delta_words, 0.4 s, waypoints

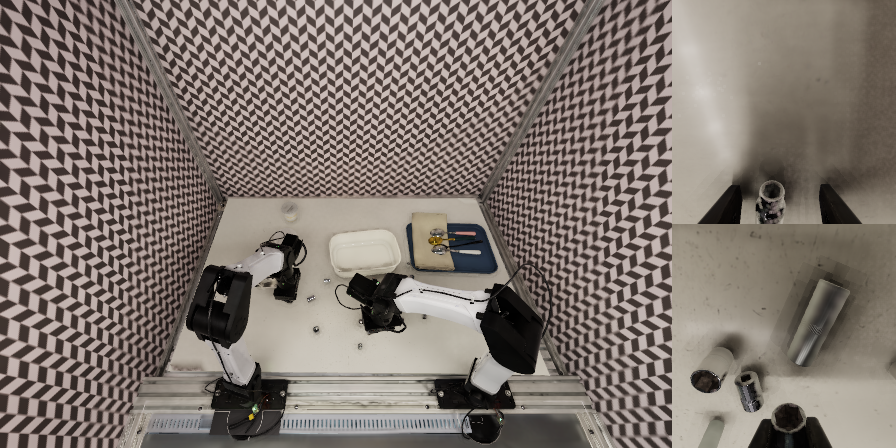R 113 837 277, 0 100 0, 99 0 14, 16. L -167 868 400, 0 100 0, 9 0 100, 45. Camera 882, -1 78 63, 100 2 0

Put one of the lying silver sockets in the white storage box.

R right 12 up 61 away 158 tipaway 8 ccw 4 tipleft 4 close 16 L tipaway 0 open 1
